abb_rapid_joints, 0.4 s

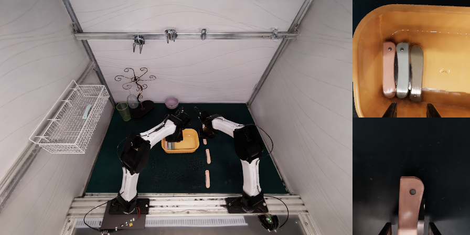R joints 23 124 90 -48 4 23, 409 -142 20, 17 -1 -99, 0 -100 1, 38. L joints -38 115 94 -62 -13 -42, 348 83 95, 24 10 -97, 10 -99 -8, 32. Camera -124 68 879, 64 -1 -77, -1 -100 0
T_ROB_R: MoveAbsJ [23.5,123.6,90.3,-47.9,4.1,23.4], vmax, fine, tool0;
T_ROB_R: g_MoveTo 37.5;
T_ROB_L: MoveAbsJ [-37.8,114.6,93.9,-61.8,-13.1,-42.2], vmax, fine, tool0;
T_ROB_L: g_MoveTo 32.1;

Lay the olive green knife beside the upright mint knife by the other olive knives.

T_ROB_R: MoveAbsJ [23.4,122.4,93.0,-52.4,3.6,23.5], vmax, fine, tool0;
T_ROB_R: g_MoveTo 36.9;
T_ROB_L: MoveAbsJ [-37.7,114.5,93.6,-61.9,-13.1,-42.3], vmax, fine, tool0;
T_ROB_L: g_MoveTo 31.5;
